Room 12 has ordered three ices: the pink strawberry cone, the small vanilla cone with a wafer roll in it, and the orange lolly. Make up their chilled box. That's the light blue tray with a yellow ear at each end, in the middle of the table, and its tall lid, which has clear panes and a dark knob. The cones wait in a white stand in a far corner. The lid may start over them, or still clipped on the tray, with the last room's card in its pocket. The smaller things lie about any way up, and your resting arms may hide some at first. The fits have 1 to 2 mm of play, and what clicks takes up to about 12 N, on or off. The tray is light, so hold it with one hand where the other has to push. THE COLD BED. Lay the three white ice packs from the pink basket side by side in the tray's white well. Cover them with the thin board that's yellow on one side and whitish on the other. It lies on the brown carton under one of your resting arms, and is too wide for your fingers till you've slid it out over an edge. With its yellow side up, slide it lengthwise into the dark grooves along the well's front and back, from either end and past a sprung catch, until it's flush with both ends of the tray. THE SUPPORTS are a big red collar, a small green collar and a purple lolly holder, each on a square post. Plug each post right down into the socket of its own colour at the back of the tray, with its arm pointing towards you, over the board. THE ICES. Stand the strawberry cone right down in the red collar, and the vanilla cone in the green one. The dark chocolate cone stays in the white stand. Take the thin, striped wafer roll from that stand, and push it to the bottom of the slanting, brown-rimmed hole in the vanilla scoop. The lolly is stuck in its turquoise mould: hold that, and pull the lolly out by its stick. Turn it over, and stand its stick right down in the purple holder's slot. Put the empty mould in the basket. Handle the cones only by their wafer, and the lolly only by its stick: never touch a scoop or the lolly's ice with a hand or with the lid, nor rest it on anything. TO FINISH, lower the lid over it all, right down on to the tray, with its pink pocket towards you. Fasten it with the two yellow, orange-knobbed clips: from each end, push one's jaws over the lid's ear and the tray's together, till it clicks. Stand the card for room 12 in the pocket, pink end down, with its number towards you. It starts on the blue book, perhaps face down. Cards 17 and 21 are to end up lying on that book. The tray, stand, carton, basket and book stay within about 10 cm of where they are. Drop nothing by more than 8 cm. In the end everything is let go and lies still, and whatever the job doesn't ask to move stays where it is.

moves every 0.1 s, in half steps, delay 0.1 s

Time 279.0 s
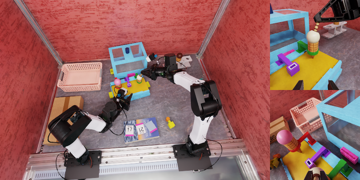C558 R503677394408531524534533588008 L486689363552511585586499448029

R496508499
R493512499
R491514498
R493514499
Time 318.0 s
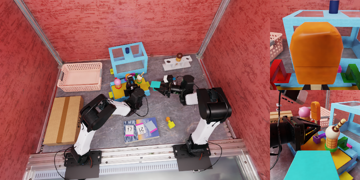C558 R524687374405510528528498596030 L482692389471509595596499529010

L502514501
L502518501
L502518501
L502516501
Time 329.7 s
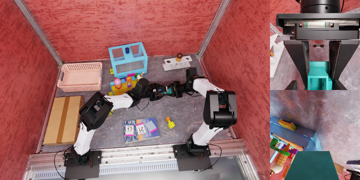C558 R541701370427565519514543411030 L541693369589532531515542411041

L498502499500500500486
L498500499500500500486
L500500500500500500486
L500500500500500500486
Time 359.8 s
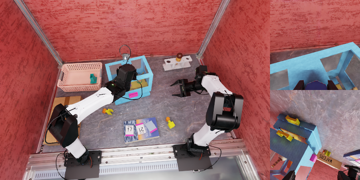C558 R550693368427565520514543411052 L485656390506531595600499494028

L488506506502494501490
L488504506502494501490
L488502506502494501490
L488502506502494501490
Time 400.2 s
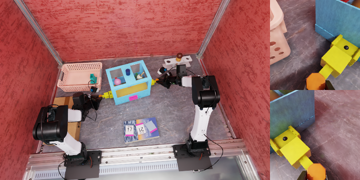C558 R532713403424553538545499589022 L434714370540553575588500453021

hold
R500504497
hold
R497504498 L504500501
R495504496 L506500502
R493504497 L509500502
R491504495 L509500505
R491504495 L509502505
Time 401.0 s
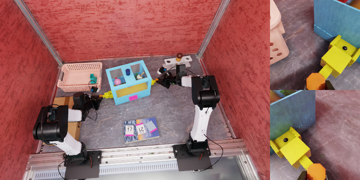C558 R531713403424552538544499590022 L435714370541553574588500452021

R494504495 L508502506
R492506494 L508502506
R491508493 L509502505
R489510491 L511500506
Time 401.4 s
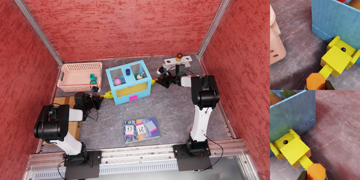C558 R531713403424552539545498590022 L436715371541553574588500452021

R489512488 L511500506
R486512486 L509500505
R481514482 L503500502
R482514481
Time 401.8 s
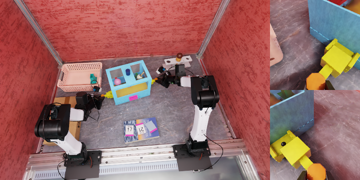C558 R531713404425552540545497589021 L437715372541553575588500452021

R482512481
R483512479
R483510479496496502490
R483510479495496503490
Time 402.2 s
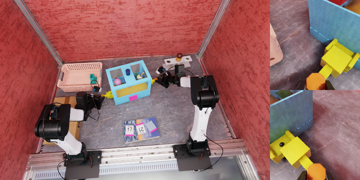C558 R530713404425553541546497589022 L437715372541553575588500452021

R483510479495496503490
R485508480493496502490
R485508480493496502490
R487506482493496502490
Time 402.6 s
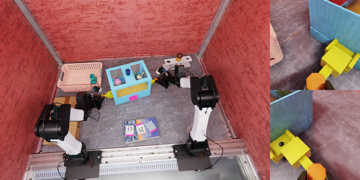C558 R530714404426552542547496588021 L437715372541553575588500452021

R487506482496494502490
R488506483496494502490
R488506483495494503490
R487506484495494503490
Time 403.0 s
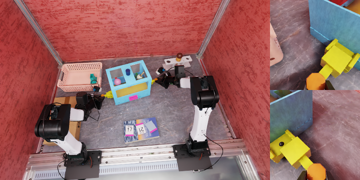C558 R530714404426552542548496588021 L437715372540553575588500453021

R488504486496494502490
R488504486496494502490
R488504486496494502490
R490504487495494503490
R490504487495494503490
R490504487495494503490
R488504486495494503490
R488504486495494503490
R490504487495496503490
R490504487495496503490
R481502485496494502490 L509498505
R473498483498494503490 L517496508503502500490
R460494476497488507490 L528486510505506497490
R448490469496482512490 L537476509508512493490
R439486461495476516490 L541468507510518490490
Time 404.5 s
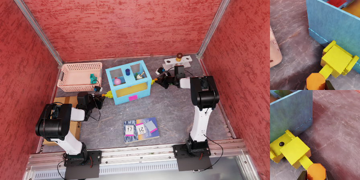C558 R530714403427553543548495588021 L439715372540552576588501453021

R432482454493472518490 L548460507514522488490
R424478447494468521490 L556454507516526487490
R417476441491466524490 L563448507518530484490
R410474436493462525490 L569442507521532483490
R406470432492460527490 L575436506522536482490
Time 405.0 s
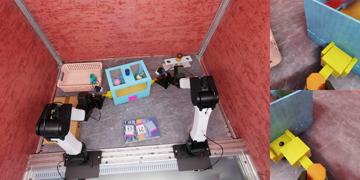C558 R530714403427553543548495588021 L439715372540552576588501453021

R399468427492456529490 L582430507523538480490
R393464422491454531490 L587426506526542480490
R393462422491454531490 L586424507526542480490
R393462425492454532490 L586422507529542480490
R396470422489456530490 L584432503523540480490
R398478419485456529490 L584440501521540481490
R416486433486464524490 L566454501515532484490
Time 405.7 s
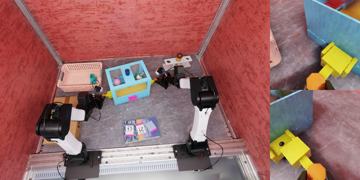C558 R530714403427553543548495588021 L439715372540552576588501453021

R430492444487470520490 L553466501511524486490
R436494449486474517490 L546470501507522488490
R445498456488478516490 L537478502506518489490
R454500461489482514490 L530482501505514491490
R461502466488484511490 L524486502503512493490
R464502471490486510490 L520488501502510494490
R464502471490486510490 L520490501502510494490
R469504475491488508490 L516492500501508496490
R473504479492490507490 L512494502501506496490
R478504483492492507490 L507496501500504497490
R484504485493494505490 L502498501500502497490
R484506485493494505490
R481504485493494505490
R481504485493494505490
R481504485493494505490
R481506485493494505490
R483504486493494505490
R481504485493492505490
R481504485493492505490
R483504486493492505490
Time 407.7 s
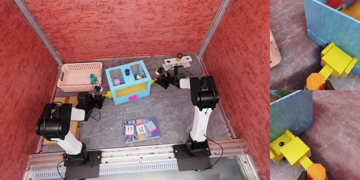C558 R530714403427553543548495587021 L439715372540552575588501453021

R481504485493492505490
R481504485493492505490
R481504485493492505490
R483504486493492505490
R483504486493492505490
R481504485493492505490
R481504485493492505490
R490504487493492505490
R497502488493492505490
R504502488493492505490
R510502490493492505490
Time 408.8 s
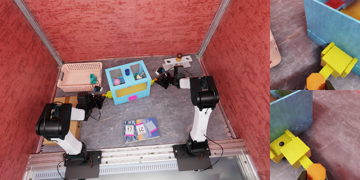C558 R530714403427553543548495587021 L439715372540552575588500453021

R517502491493492505490
R523502493496494505490
R522500497496496505490
R520500501
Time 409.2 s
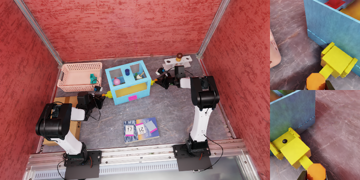C558 R530714401425553538545499589021 L439715373540552575588500453021

R525500510
R522496515
R519496518506504499490
R519496518506506499490
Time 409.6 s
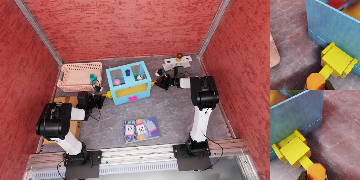C558 R529715399423553536543501590021 L439715372541552575588499452021

R515498517506506499490
R510498516506506499490
R510498516506506499490
R512498517506506499490
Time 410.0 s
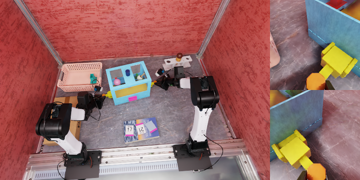C558 R528715399423553536543501590022 L439715372541552575588499452021

R513498516506504499490
R515498517507504498490
R515498517507504498490
R515496517507504498490
R513498516504504498490
R513498516504504498490
R513498516504504498490
R512496514504504498490
R512498514504504498490
R512498514504504498490
R512496514504504498490
R510498513504504498490
R510496513504504498490
R508498512
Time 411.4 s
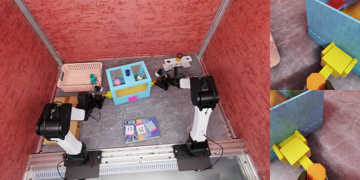C558 R528715399423553536543501590022 L439715372541552575588500452021

R506498512
R504498511
R504498511
R504498508
R504498508
R505498507
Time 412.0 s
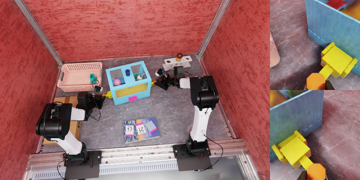C558 R528715400423553536543501590022 L439715372541552575588500452021

R503498505
R503498505
R503498505
R503498502
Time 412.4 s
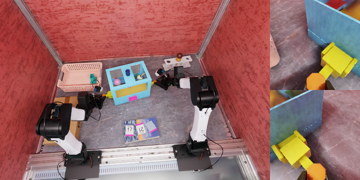C558 R528715400423553537543500590022 L439715372541552575588500452021

R503498502
hold
R493496499 L503498500
R484496495503500500490 L506496499
R468490485501494506490 L520486501505506497490
R457486473500488510490 L533474503509512495490
R446482459496480515490 L543464504512518492490
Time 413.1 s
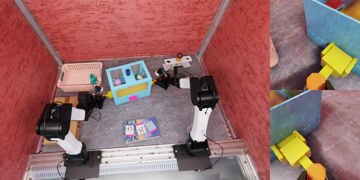C558 R529714401425553539545498589022 L440715372541552575588500452021

R432478448495472519490 L554454502516524490490
R422474438494468523490 L564446503518530487490
R411470429493464525490 L573440502522534485490
R406468422493460528490 L581432501524538483490
R400464417492456529490 L588426502527542483490
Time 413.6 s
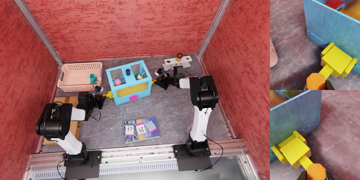C558 R528714401425553539545498589022 L440715372541552575588500452021

R393462409491452534490 L595420499529544480490
R388458403490448535490 L602414500530548478490
R388458403490450535490 L601414499530548478490
R388458403490450535490 L601414499530548478490
R390458404490450535490 L601414499530548478490
R390458404488450534490 L601414499530548478490
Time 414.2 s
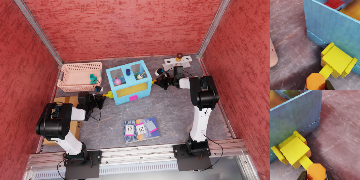C558 R528714401425552540545498589022 L440715372541552575588499452021

R388458403488450534490 L601414499530548478490
R388458403488450534490 L601414499530548478490
R388458403488450534490 L601414499530548478490
R390458404488450534490 L601414499530548478490
R390458404488450534490 L601414499530548478490
R390458404488450534490 L601414499530548478490
R388458403488450534490 L601414499530548478490
R390458404488450534490 L601414499530548478490
R390458404488450534490 L601414499530548478490
R500500500500500500490 L500500500500500500490
hold
R493498497 L506498499
R489498494 L506496499
R479496491 L510494500
R469494488499494504490 L512492502503502500490
R450488476498486509490 L529480502507510498490
R433482462496478515490 L544468502511518493490
R417478447495470519490 L560456502516526490490
